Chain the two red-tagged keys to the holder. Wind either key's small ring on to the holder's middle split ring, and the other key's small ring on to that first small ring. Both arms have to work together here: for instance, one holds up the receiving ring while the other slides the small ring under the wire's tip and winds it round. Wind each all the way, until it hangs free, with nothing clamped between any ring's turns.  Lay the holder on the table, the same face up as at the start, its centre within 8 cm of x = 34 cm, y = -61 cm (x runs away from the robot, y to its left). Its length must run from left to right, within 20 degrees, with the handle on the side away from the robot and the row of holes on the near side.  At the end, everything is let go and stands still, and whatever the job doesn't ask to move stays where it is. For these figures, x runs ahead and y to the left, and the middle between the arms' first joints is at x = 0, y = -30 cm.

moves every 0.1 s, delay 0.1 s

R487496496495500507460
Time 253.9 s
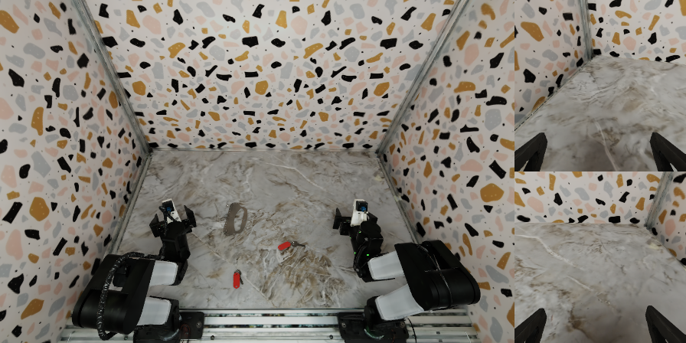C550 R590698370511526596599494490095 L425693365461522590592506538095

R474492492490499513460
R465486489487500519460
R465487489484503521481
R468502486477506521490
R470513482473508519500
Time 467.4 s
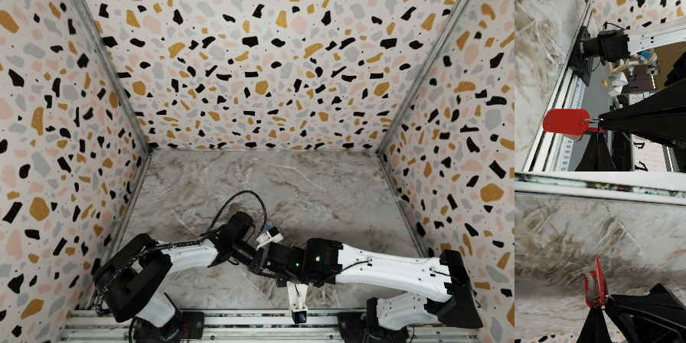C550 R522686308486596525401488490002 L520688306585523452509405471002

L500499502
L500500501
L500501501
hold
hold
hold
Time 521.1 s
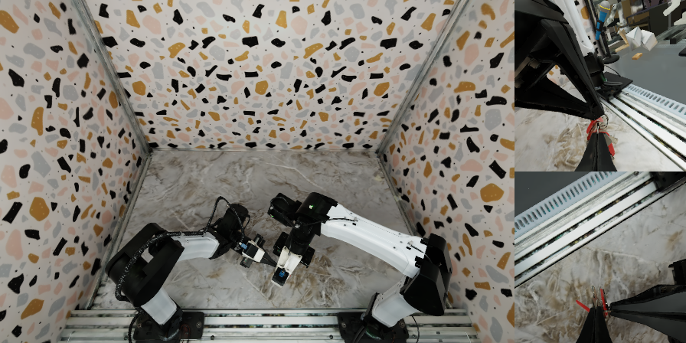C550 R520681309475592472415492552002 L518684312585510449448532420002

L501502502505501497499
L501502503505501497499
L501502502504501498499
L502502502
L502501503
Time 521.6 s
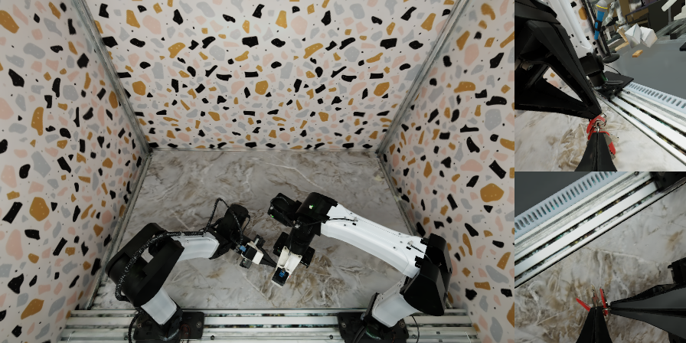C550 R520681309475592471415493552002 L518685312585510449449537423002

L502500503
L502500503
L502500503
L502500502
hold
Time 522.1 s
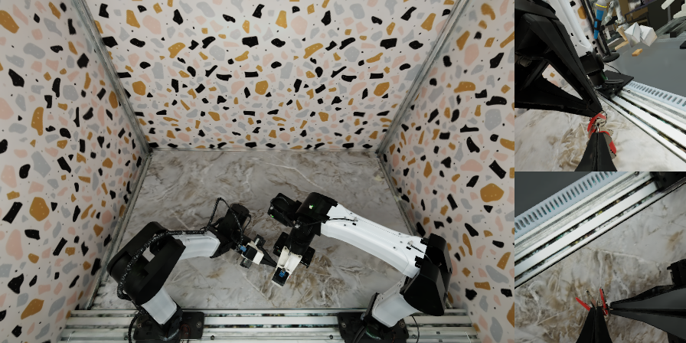C550 R521681309475592471415493552002 L518685312585511448448538423002

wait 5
L500499500
L499498500
R500500500500500500514
R500500500500500500512
R500500500500500499508
hold
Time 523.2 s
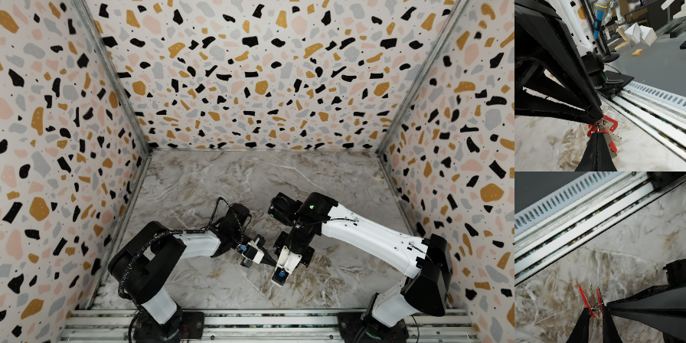C550 R520681309473592473415491552013 L518685312585511448448538423002

R501502499
R502503499
R502503499
R502503500
R502503500
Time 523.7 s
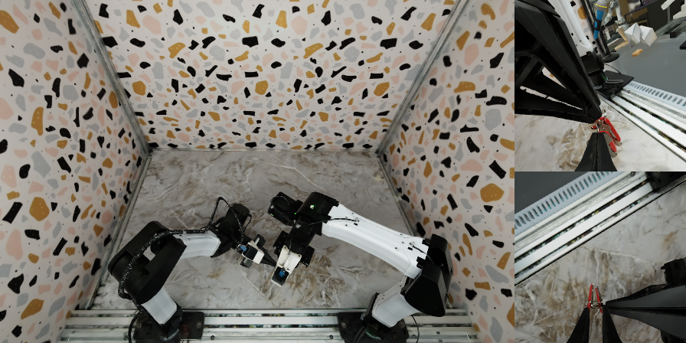C550 R520680309473592473415491552013 L518685312585511448448537423002

R502503500
R501503500
R501503500
R500502501
R500501501
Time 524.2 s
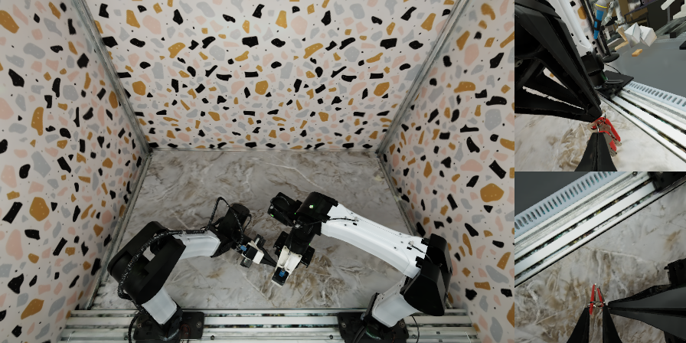C550 R520681309474593472415492552013 L518685312585511448448538423002

hold
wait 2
R503498501
R505496501
R506495501
R507493502
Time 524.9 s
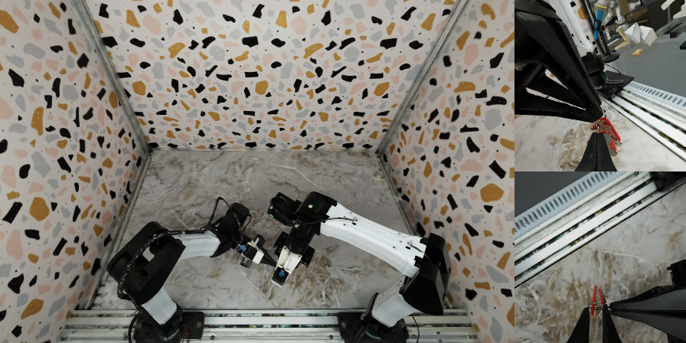C550 R521681309475593471415493552013 L518685312585511448448538423002

R508492503
R509491503
R507492501507498498500 L500502499493499503499
R505494500513498495500 L500503498486498507499
R503496499519498493500 L499505497480496510499
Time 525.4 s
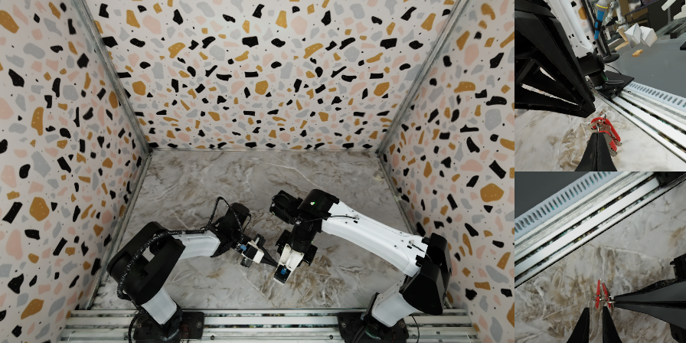C550 R522680310478594473415495552013 L518684313585510448449536422002

R502496498521498492500 L499506497477496512499
R502497501523500492500 L500506497476495513499
R501497505523502492500 L501505499476495513499
R500498507524502492500 L501507498475495513499
R500497508525502493500 L502508498475494513499
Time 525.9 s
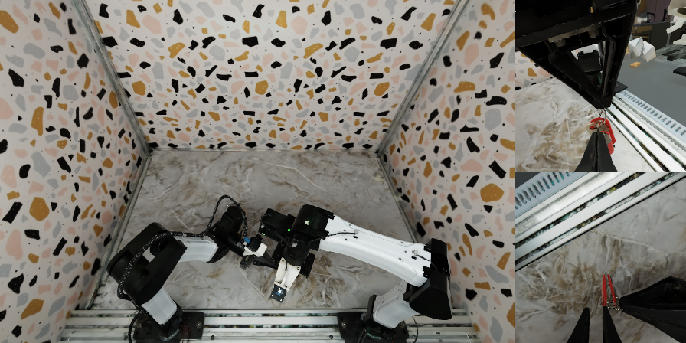C550 R522681306493600495411496545013 L517685312586508450449505414002

R500498508525502493500 L502509498474494513499
R500499508525502493500 L503510499474493513499
R500500508524502493500 L503509500474493512499
R500502508524502492500 L503508500475493512499
R501504508524503491500 L503507499475493511499
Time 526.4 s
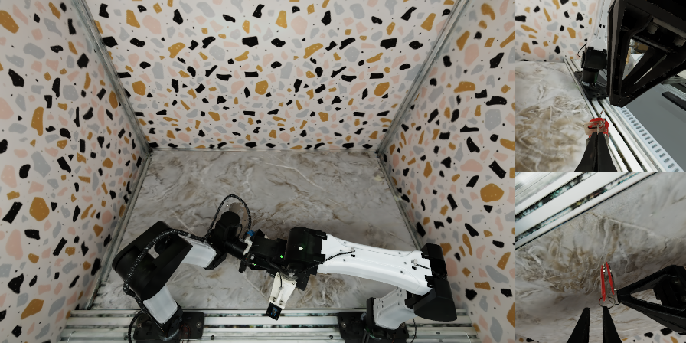C550 R521681305502598521409493542013 L517687311588506454457471415002

R502504508525502491500 L503506499475493511499
R503504508525502491500 L503506499475492511499
R504503508525502491500 L504506499475492511499
R505504508525502491500 L504506499475492510499
R505504508526501491500 L504507499474492510499
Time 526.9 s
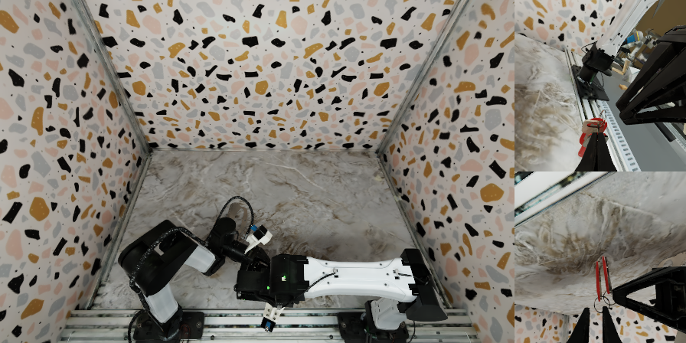C550 R520683304511590543409492540013 L517688311590505457467445424002

R506502508520501493500 L503506500481493507499
R508500509514501495500 L502503501489495504499
R509498510509501497500 L502502501495496501499
R509498508507500497500 L502503501497497501499
R508499507505500496500 L502504500499497500499
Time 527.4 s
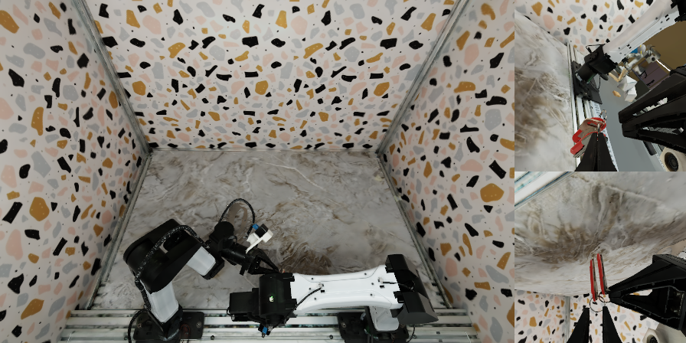C550 R519684305515581556409490540013 L518688311592504460474429434002

R508499506505500496500 L501505500
R506499505504500497500 L501505500
R504500503503499498500 L501502500
R502500502
hold
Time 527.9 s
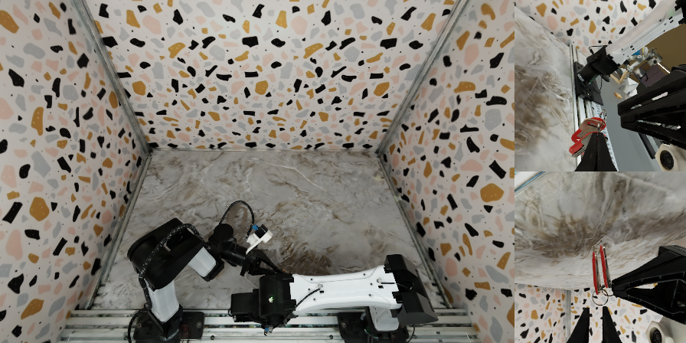C550 R521684306518578560408491539013 L518689311593504462476428434002

hold
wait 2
R499497498496505505500 L499501500501499500499
R498494497492511510500 L499500500503498499499
R498491496489516515500 L499499500505497498499
R496487496487519519500 L499496501508497496499
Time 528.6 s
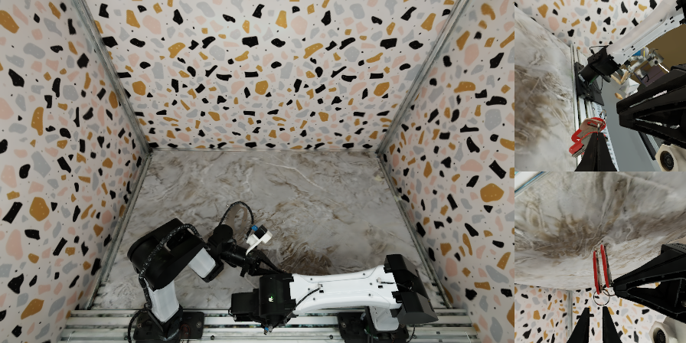C550 R522684306519579558410490543013 L518690310593504464477428434002

R495484496486519521500 L499492501509497495499
R494483496486519521500 L498488501510497494499
R493481495485519521500 L496484501510496494499
R491480495485519522500 L495479501511496494499
R489476495485519522500 L494474502512496493499
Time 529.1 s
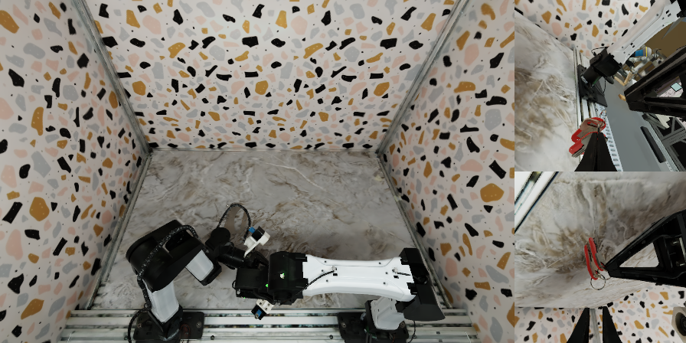C550 R521679308513589544425479563013 L517689310594504467478433429002

R488474495485518523500 L493474502511496494499
R486470495485518523500 L491476502509496496499
R485469495485518524500 L488476503507496497499
R484466495485518524500 L487474504507496498499
R483464495485517525500 L486474503506496499499
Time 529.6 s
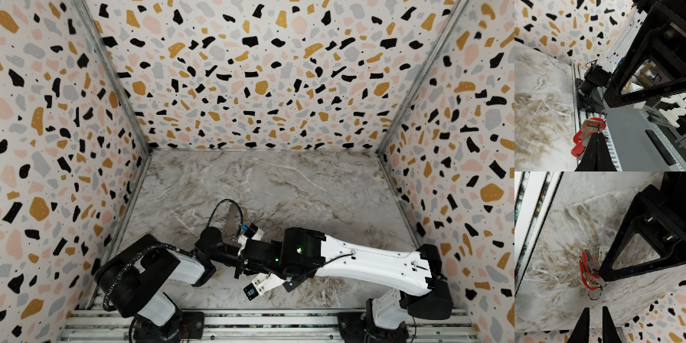C550 R519671309500595530447474581013 L514677310596499471475445420002

R481462495485517525500 L485473501505496499499
R480461495485517526500 L485473501504497499499
R479460495485516526500 L485473501503497500499
R479460495485516526500 L485472501503497500499
R478461495485516527500 L486469501504498499499
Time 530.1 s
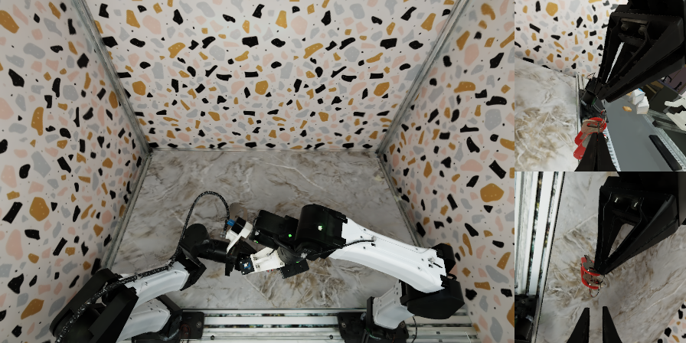C550 R515659310482597519474477594013 L507665310597497478479454414002

R478461495485516528500 L487467502505498498499
R478464496485515529500 L489471502505498499499
R475464497486515530500 L490473501505498498499
R474470498487514532500 L492478501506498498499
R475477498487514532500 L494482501506497498499
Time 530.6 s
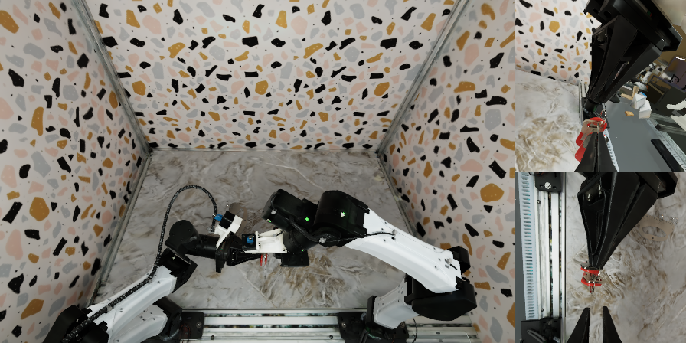C550 R512652310466593512497486599013 L503656310598495480480460410002

R477483498490509526500 L496487501504498498499
R476480499493505521500 L498488501504499499499
R475478500497502517500 L499490503503499499499
R479481500498500514500 L499490503503499499499
R482482500498500513500 L499489503503499499499
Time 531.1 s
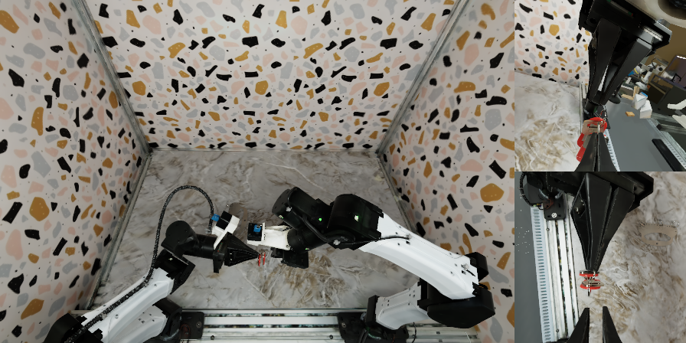C550 R511651310454588509509495599013 L502654310598495481481462410002

R483483500499499512500 L499489503503499499499
R485484500499499511500 L499491502503499499499
R489487501500499508500 L499495500
R493489501501500506500
R496492501501500504500
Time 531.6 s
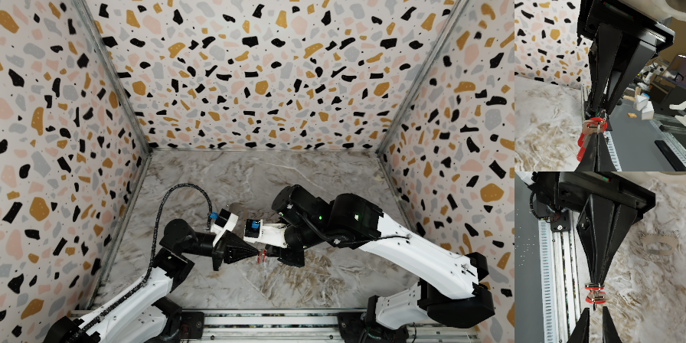C550 R507649309447585507509498600013 L502652310598495482481465408002

R498493501501500503500
R500495500
R501497500
hold
hold
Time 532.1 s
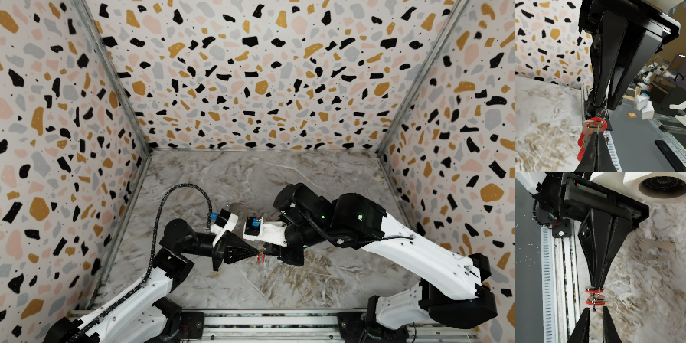C550 R506646309444582507509497600013 L502652310598495482481465408002

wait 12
R500501498
R499500496
R498501497
R497502498
R496503498
R495504498
R495504498
R496504498
R496504498
R496504498
R496504498
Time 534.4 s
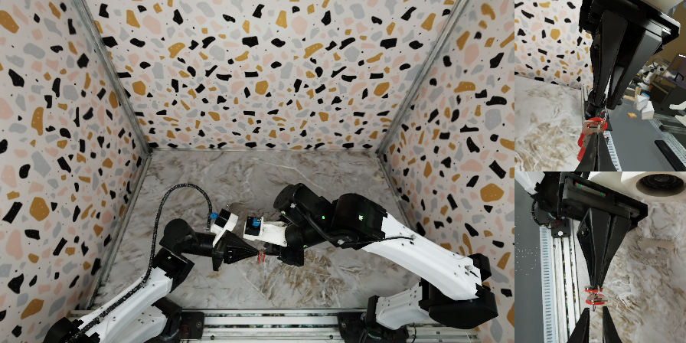C550 R506646309444583508510497599013 L502652310598495482481465408002

R497505500
R498505500
R499504501
hold
hold
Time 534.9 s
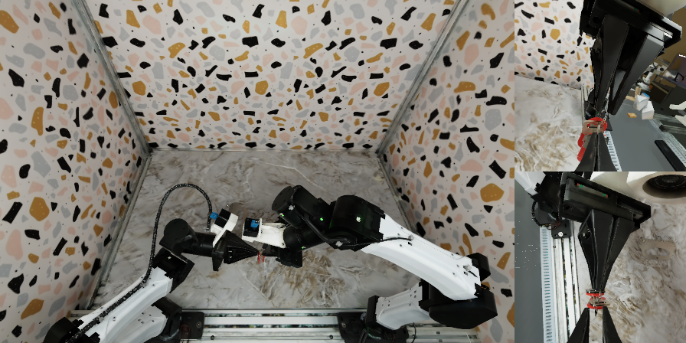C550 R505647309444582508510497599013 L502652310598495482481465408002

hold
hold
R499502500
R499502500
R499502500500500499494
R499502500500500499494
R499502500500500499492
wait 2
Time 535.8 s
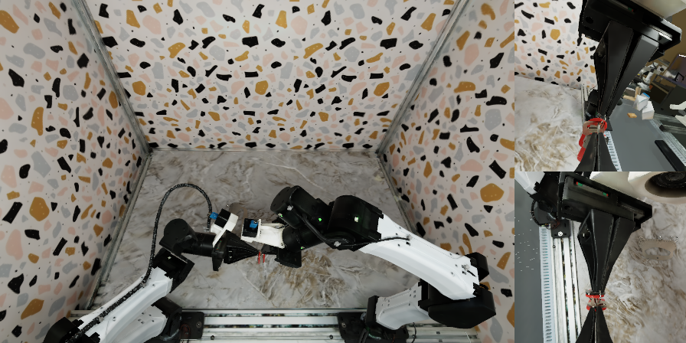C550 R505648309445583508510497599002 L502652310598495482481465408002

hold
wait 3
R500499500501500508499
R500499500502499515499
R500499500502499522499
R498497498501498525499
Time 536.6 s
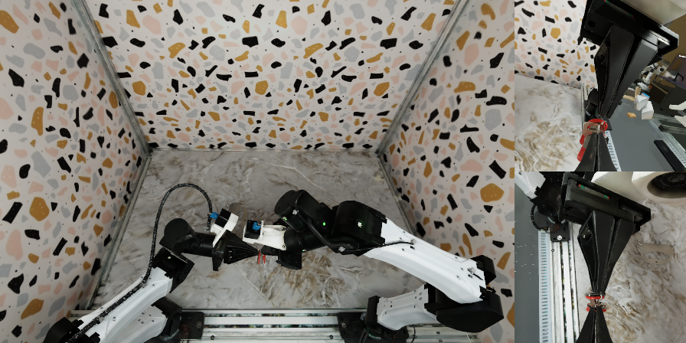C550 R505649309436576511510495599002 L502652310598495482481464409002

R497497499500498526499
R496497499500498526499
R496497499500497526499
R496497499500497526499
R496497499500497527499 L500498500
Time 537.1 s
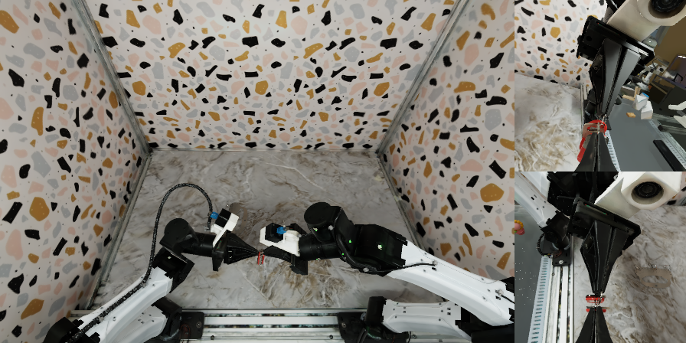C550 R506649309417555512511494599002 L502652310598495482481463409002

R496497499500498527499 L500498500
R495497499500497527499
R495497499500497526499 L500498500
R495498499500497526499 L500498500
R497496498501497527500 L500498501
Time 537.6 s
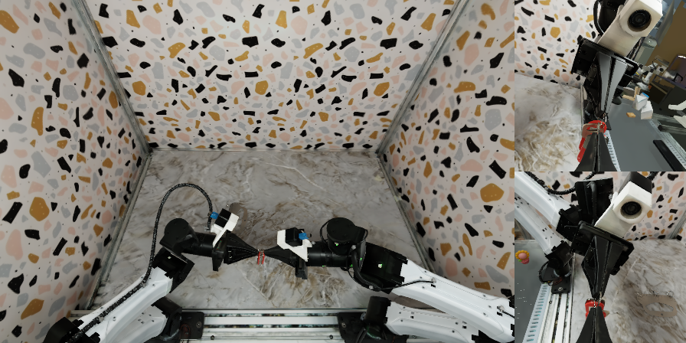C550 R506649309404524513512495599002 L502652310598495482481463409002

R497495498501497528500 L500498501
R498495498502497527500 L500498501
R499496498502497527500
R499496498502497527500
R499496497501497519500
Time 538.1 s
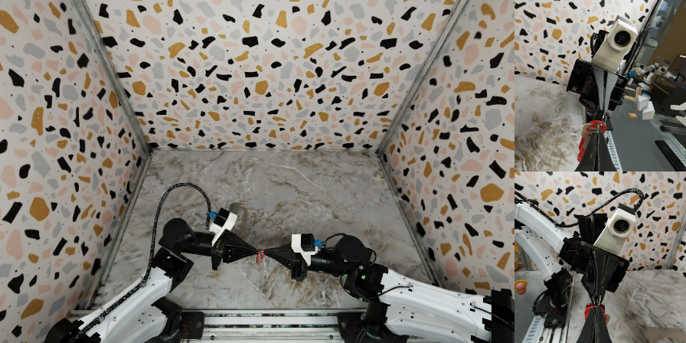C550 R506649310401491513514495599002 L501652311598495483482464408002

R499496496500497511500 L502500498
R499497496499497504500 L503501498
R498502496498497501500 L503503498
R498505497497497499500 L503505499497501502499
R498506497497497498500 L503506499496501502499
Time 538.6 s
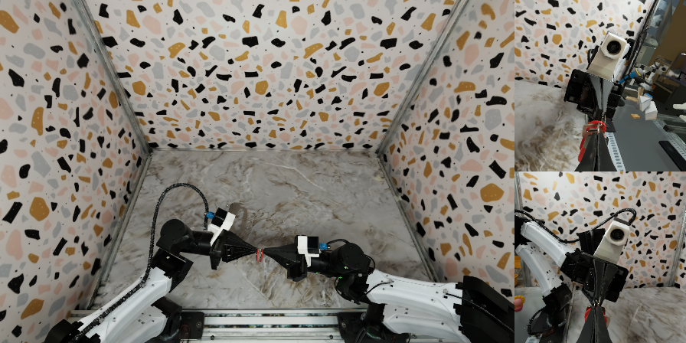C550 R506648310403477511513495599002 L500650311598493483482469407002

R498506497498498498500 L503506499495501502499
R498507497498498498500 L503506499495501502499
R498507497498498497500 L503507499495501502499
R498507498498498497500 L503507500495501503499
R498508498498498497500 L503507500495501503499
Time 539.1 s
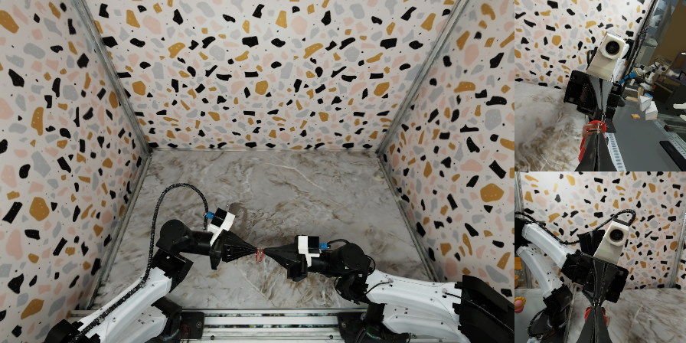C550 R506647310404476511512495599002 L500650311598493483482470407002

R498508498498498497500 L503508500494501503499
R499508497498498497500 L503508500494501503499
R501509497498498497500 L503507500495501503499
R500508497498498497500 L503507500495501503499
R500508497498498497500 L503507500495501503499
R500508498498498497514 L503507500495501503499
R500508498498498497514 L503507500495501503499
R500508498498498497510 L503508501494501503499
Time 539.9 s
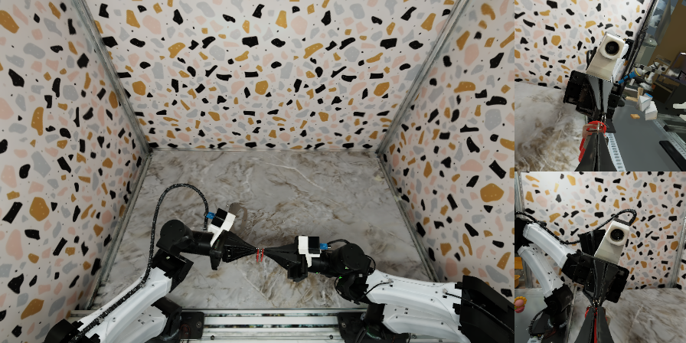C550 R506648309403476510512495599009 L501650310598493482481470407002

R500507499498499498500 L501508502495500503499
R501505499 L500506502495500502499
R500503500 L500504502497500501499
R500501499 L500503501
L500502501
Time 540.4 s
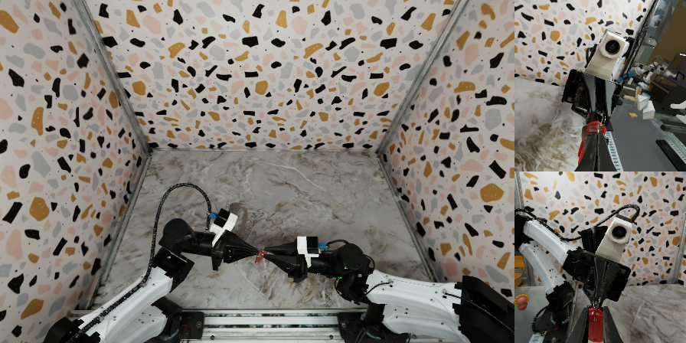C550 R506649310403478510511497599014 L501651310598494482481466408002

R506501498
R512502498
R512501498500500492500
R508498498499500485500
R505490500500501480500
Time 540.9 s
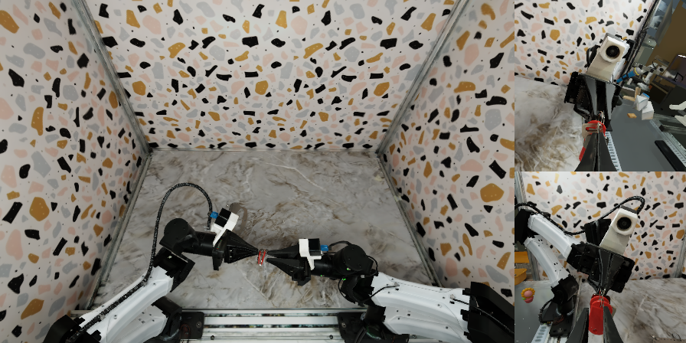C550 R508652308402484509509499600014 L502651311598494482481465408002

R501487503501502477500 L499502499
R500495505500502473500 L499502499
R500504505499503471500 L499503499
R501506504499503470500 L499503499
R502504504499503470500 L499503499
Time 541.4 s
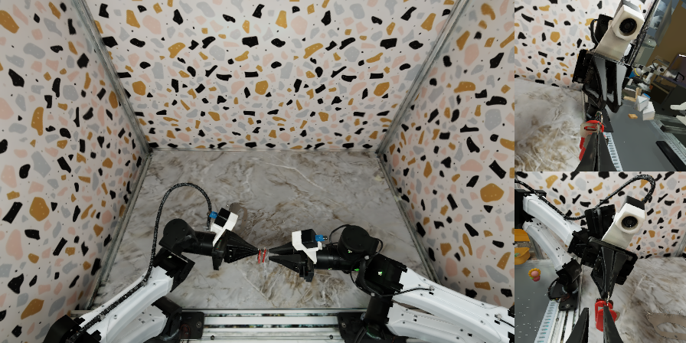C550 R509646307401512508508500600014 L502651311598494482481466408002

R501503505500503471500 L499503498
R502501503501503472500 L500503498
R502501503502502472500 L500502498
R502499503502502472500
R501498504502502473500
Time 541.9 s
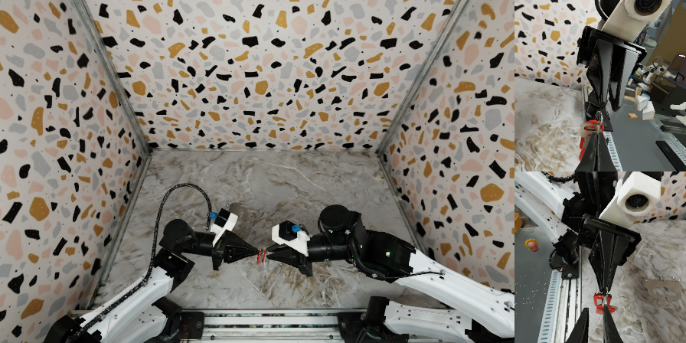C550 R507646308412547508509501600014 L502652311598494482481466408002

R502499504502502473500
R502500504502502473500
R503500504503502473500
R503500504503502473500
R503500504502501473500
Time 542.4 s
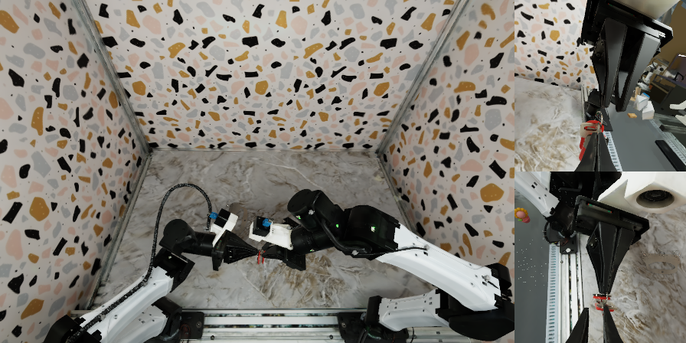C550 R505645308433574506510501599014 L502652310598494482481466408002

R506501505503501481500
R508502504503501488500
R511502502503500494500
R505496503504499499500
R500493504504499501500
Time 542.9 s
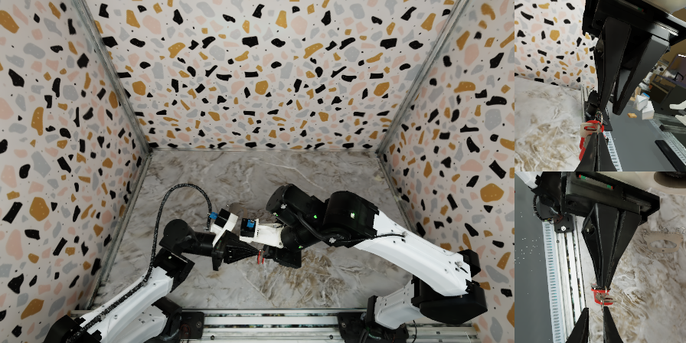C550 R506648308450587505512501599014 L502652310598494482481465408002

R498491504505499502500
R497491504504499503500
R497493503503499502500
R498497502
R498498501
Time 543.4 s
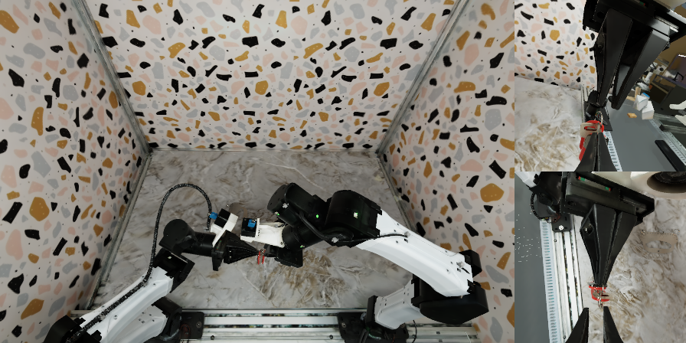C550 R506646309450586508511497599014 L502652310598494482481465408002

R498499501
R498500500
R498500500
R498500500
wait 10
R500501501498495503500
R500501502496491507500
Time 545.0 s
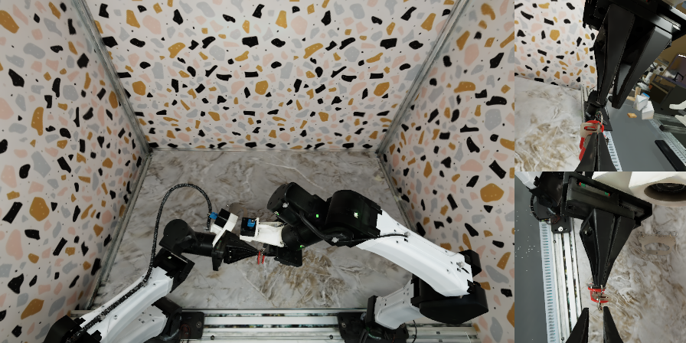C550 R506646309449586508510497599014 L502652310598494482481465408002

R499503501494486509500
R501503500493483510500
R500500496495486509500
R499498492497489508500
R499499491498493505500
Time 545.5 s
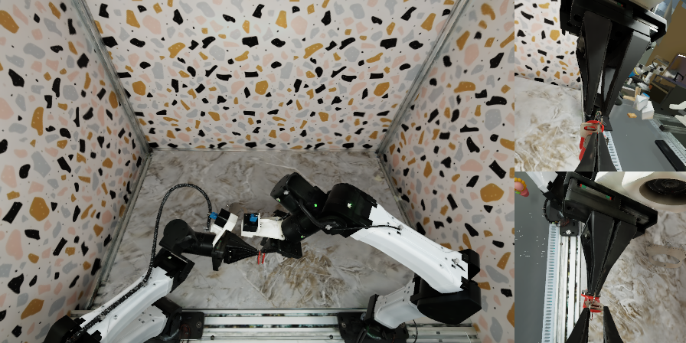C550 R504648311442582496497503600014 L502652310598494482481465408002

R500500493498496504500
R502500494498497503500
R504500494498498502500
R505499494
R505498494
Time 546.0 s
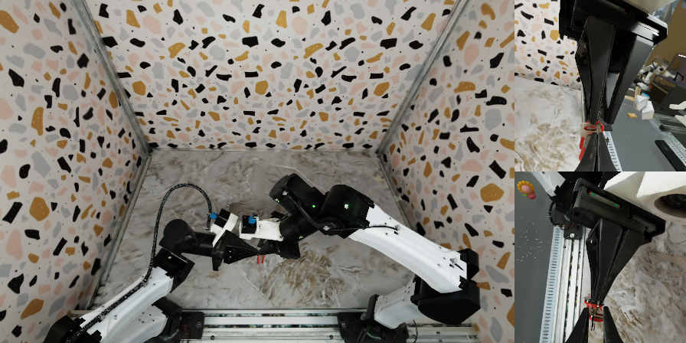C550 R503648310441580494495504600014 L502652310598494482481465408002

R505498494
R506499494
R505499495
R504499497
hold
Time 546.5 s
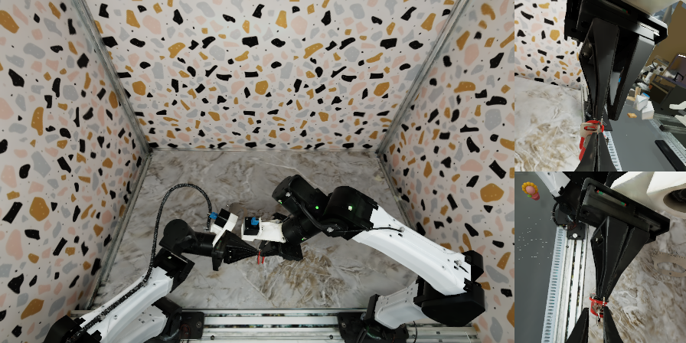C550 R504648309439579492493504600014 L502652310598494482481465408002

hold
R500502501
R500502501
R500502501
R500502501
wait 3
R501501502
R501501503
R501501504
